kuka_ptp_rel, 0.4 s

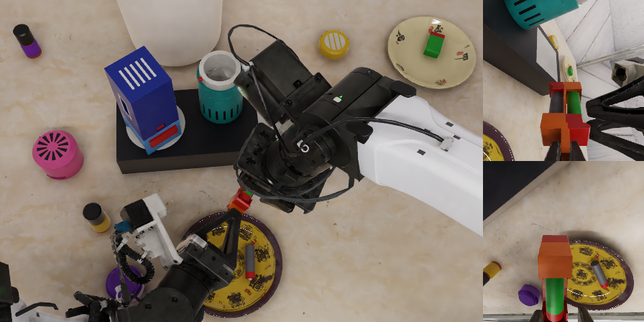R joints 43 96 75 -53 -11 71, 242 -35 136, 6 33 -94, -44 -84 -32, 26. L joints -73 101 18 70 -42 -79, 208 0 112, 85 -50 -17, -4 -37 93, 5. Camera 3 -2 745, 41 -2 -91, -1 -100 2

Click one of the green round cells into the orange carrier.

R: PTP_REL {A1 0.05, A2 -0.07, A3 0.07, A4 -0.06, A5 0.00, A6 0.10}
R: GRIP(25.6)
L: PTP_REL {A1 -0.19, A2 0.06, A3 -0.03, A4 0.06, A5 -0.18, A6 -0.07}
L: GRIP(0.0)
